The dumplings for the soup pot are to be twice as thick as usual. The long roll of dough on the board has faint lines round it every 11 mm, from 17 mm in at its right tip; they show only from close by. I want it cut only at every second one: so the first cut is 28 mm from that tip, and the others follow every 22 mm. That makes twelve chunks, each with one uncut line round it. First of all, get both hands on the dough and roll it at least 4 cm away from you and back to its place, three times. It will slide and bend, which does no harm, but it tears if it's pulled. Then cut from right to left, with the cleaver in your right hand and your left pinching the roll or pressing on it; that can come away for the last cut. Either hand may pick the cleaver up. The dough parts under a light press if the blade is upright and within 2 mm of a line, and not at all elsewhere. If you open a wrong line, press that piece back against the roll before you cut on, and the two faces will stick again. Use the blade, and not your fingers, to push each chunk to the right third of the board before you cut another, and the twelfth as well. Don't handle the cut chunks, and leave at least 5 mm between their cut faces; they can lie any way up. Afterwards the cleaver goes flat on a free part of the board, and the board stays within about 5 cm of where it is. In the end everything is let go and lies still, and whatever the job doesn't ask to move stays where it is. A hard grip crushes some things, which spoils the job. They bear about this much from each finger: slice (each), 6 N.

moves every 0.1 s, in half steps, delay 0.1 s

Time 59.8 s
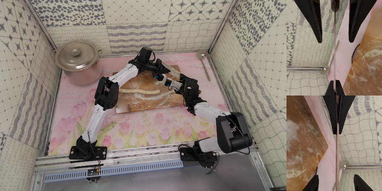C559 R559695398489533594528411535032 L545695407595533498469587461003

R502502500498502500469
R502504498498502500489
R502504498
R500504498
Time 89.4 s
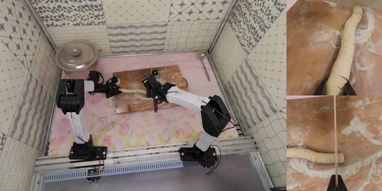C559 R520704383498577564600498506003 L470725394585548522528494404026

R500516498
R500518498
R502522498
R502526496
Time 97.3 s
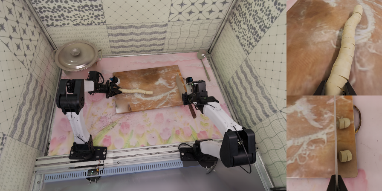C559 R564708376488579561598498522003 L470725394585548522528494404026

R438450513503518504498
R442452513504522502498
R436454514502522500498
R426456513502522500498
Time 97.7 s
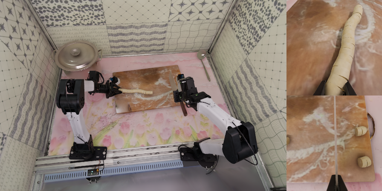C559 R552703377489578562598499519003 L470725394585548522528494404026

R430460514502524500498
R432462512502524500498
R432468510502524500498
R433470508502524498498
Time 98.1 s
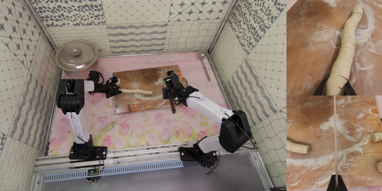C559 R537700380492578562599499513003 L470725394585548522528494404026

R435474506504522499498
R439480505504522497498
R447484506504522497498
R457484507504520497498
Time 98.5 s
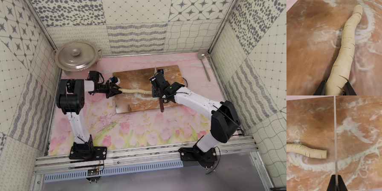C559 R524699381496578562600499508003 L470725394585548522528494404026

R467488504504518497498
R478488501504516497498
R484488502505514495498
R488488501505512495498
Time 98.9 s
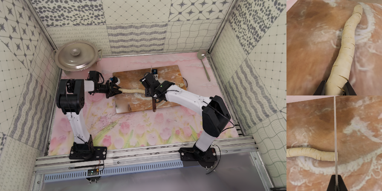C559 R517701382498578562600500503003 L470725394585548522528494404026

R492488501505510495498
R494488501505508495498
R494488501505508495498
R496488500505508495498
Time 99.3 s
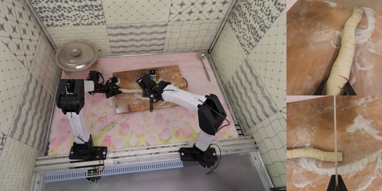C559 R515702382499578562600500501003 L470725394585548522528494404026

R496488500507506493498
R500486498507506493498
R500486500505504495498
R500486500505504495498
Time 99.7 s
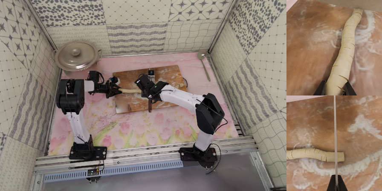C559 R514703382501578563600499500003 L470725394585548522528494404026

R500486500505504495498
R502484500505504495498
R502484500505504495498
R502484500504504497498
R502484498504504497498
R502486498504504497498
R504488499
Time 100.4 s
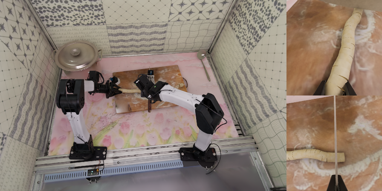C559 R513702382501577563600499499003 L470725394585548522528494404026

R506494499
R506498501
R504500499
hold
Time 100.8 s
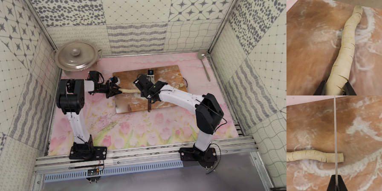C559 R514701382503577564600497498003 L470725394585548522528494404026

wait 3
R498504502
R496508501
R496512501
R496516501
R496518501
R498520500
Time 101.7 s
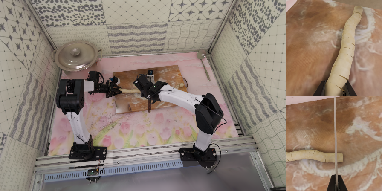C559 R514702383503577564600497498003 L470725394585548522528494404026

R500520498
R500520498
R502520496
R502520496
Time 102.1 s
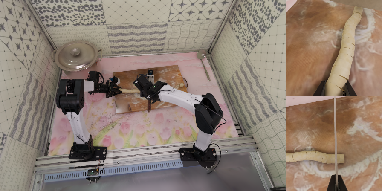C559 R513702383503576565600498498003 L470725394585548522528494404026

R502520496
R502520496
R502516496
R500510498
R500508498
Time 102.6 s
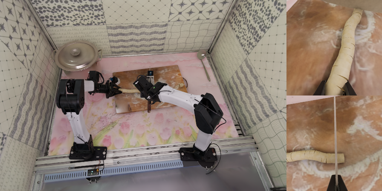C559 R513703383503576565600498498003 L470725394585548522528494404026

R502506498
R502506498
R502504498
R502504498
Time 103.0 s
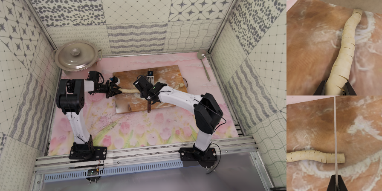C559 R513704383503576565600498498003 L470725394585548522528494404026

R502504498
R502504498
R502504498
R502504498
R500504498
R502504498
R502504498
R500494498
R498484498
R498480498
R498476498
R498476500
R498478500
R498478500
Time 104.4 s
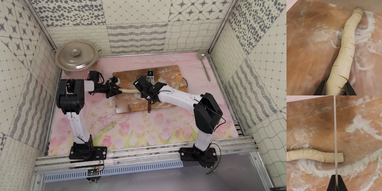C559 R514704382504577564600496498003 L470725394585548522528494404026

R498478502
R500482500
R500488500
R500492500
R500496500
R500498500
R500500500
hold
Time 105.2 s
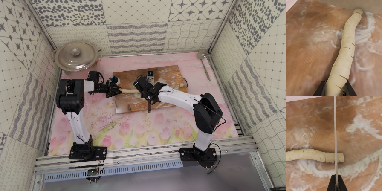C559 R514705382504577564600497498003 L470725394585548522528494404026

R502496500
R502494500
R502494500
R502494500
R502494498
R502494498
R500494498
R500494498
R500494498
R500494498
R500494498
R500494498
R500498500
R498502500
R498506498
R500510498
R500512500
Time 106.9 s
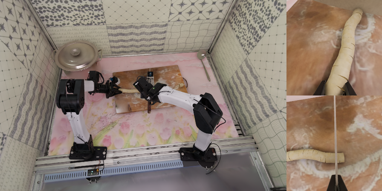C559 R514705382503576564600497498003 L470725394585548522528494404026

R502516500
R502520498
R502524498
R500524498
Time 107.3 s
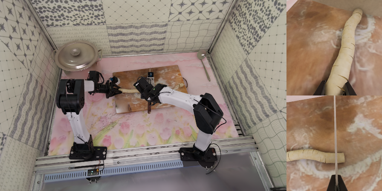C559 R514706382503576565600499498003 L470725394585548522528494404026

R500524498
R498522498
R498522498
R498520498
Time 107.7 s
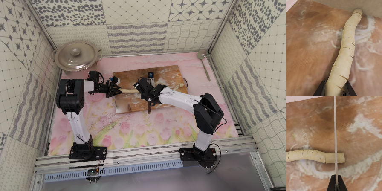C559 R514706382502575566600499498003 L470725394585548522528494404026

R498520498
R498520498
R498518498
R498516498
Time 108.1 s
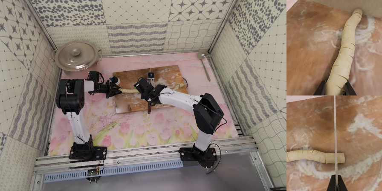C559 R514707382502575566600499498003 L470725394585548522528494404026

R498516498
R500514498
R500512498
R500508496
